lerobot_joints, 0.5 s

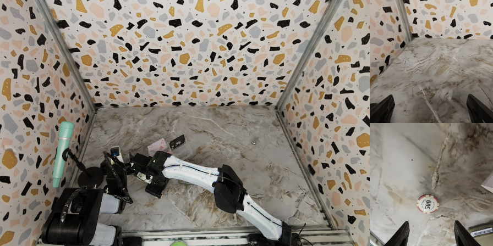R joints 65 144 132 -74 -1 -1, 212 150 57, 4 7 -100, 91 -42 1, 58. L joints -4 83 9 58 -19 -1, 338 332 114, 94 25 -25, 24 -97 -6, 92. Camera -129 60 893, 65 -3 -76, -3 -100 2
{"right_j1.pos": 65.4, "right_j2.pos": 143.8, "right_j3.pos": 131.8, "right_j4.pos": -73.6, "right_j5.pos": -1.1, "right_j6.pos": -0.5, "right_grip.pos": 63, "left_j1.pos": -4.0, "left_j2.pos": 83.3, "left_j3.pos": 9.0, "left_j4.pos": 58.0, "left_j5.pos": -18.8, "left_j6.pos": -1.3, "left_grip.pos": 100}

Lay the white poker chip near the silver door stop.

{"right_j1.pos": 65.6, "right_j2.pos": 143.3, "right_j3.pos": 129.0, "right_j4.pos": -71.8, "right_j5.pos": -0.8, "right_j6.pos": -0.6, "right_grip.pos": 64, "left_j1.pos": -4.0, "left_j2.pos": 83.3, "left_j3.pos": 9.0, "left_j4.pos": 58.0, "left_j5.pos": -18.8, "left_j6.pos": -1.3, "left_grip.pos": 100}
